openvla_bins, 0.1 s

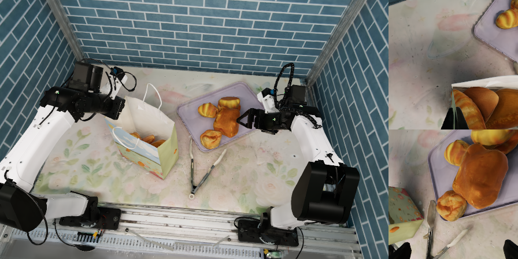R 194 -24 858, -60 3 80, 79 17 58, 91. L -244 -80 795, 26 -4 96, 89 39 -22, 4. Camera 884, 2 -53 -85

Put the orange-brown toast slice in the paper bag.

130 126 138 124 127 130 249 128 128 128 128 128 128 0
